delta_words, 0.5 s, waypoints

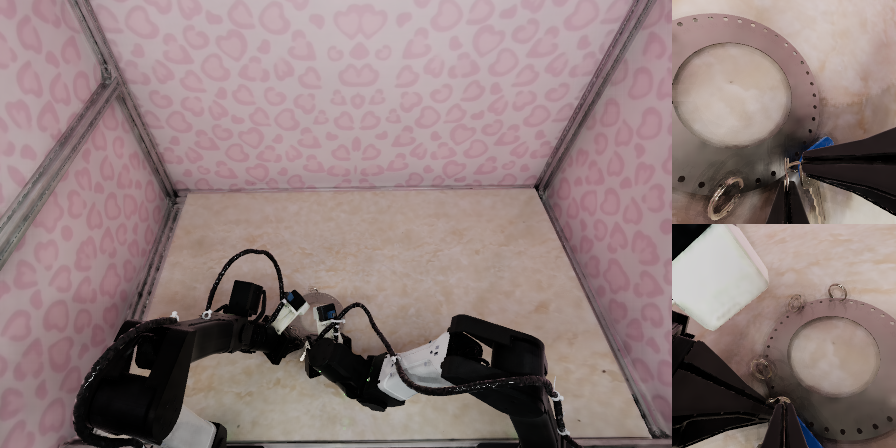R -67 843 366, -50 53 68, 86 31 40, 2. L -99 861 363, 64 75 17, 60 -35 -72, 2. Camera 879, -1 77 64, 100 1 0

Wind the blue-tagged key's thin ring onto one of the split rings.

R right 6 down 1 away 1 tipnear 4 cw 6 tipleft 3 close 2 L down 2 near 1 tipaway 4 ccw 2 tipright 5 close 2
